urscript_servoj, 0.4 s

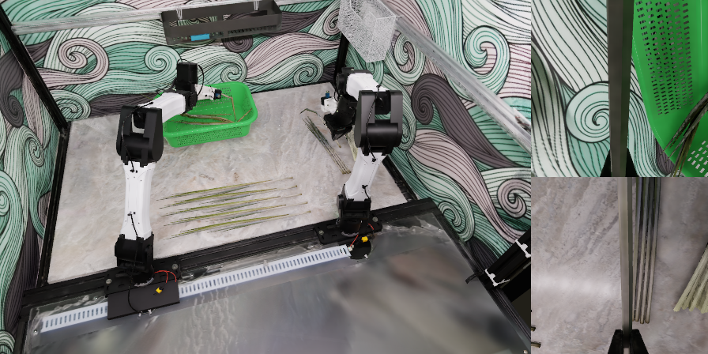R joints -15 88 67 -63 -5 -22, 284 -361 119, 14 5 -99, 14 -99 -3, 6. L joints -25 129 105 -2 -23 96, 607 87 183, 92 -1 -40, -38 29 -88, 2. Camera -509 94 929, 63 -17 -75, -26 -97 0
servoj([-0.2560, 1.5370, 1.1767, -1.0927, -0.0803, -0.3803]) # right
rq_move(239) # right
servoj([-0.4325, 2.2577, 1.8311, -0.0285, -0.3962, 1.6704]) # left
rq_move(249) # left

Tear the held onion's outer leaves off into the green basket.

servoj([-0.2746, 1.5850, 0.9970, -0.9377, -0.0289, -0.3632]) # right
rq_move(246) # right
servoj([-0.3918, 2.3281, 1.8038, -0.0073, -0.4231, 1.7177]) # left
rq_move(254) # left
